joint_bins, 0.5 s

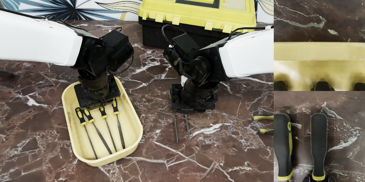R joints 33 103 59 -35 9 33, 305 -133 14, 25 -1 -97, -1 -100 1, 22. L joints -38 109 71 -45 -14 -62, 313 109 21, 23 11 -97, 41 -91 0, 16. Camera -9 -10 481, 63 3 -78, 3 -100 -1

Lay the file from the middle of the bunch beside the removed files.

127 100 153 83 109 125 103 127 106 169 73 136 128 0
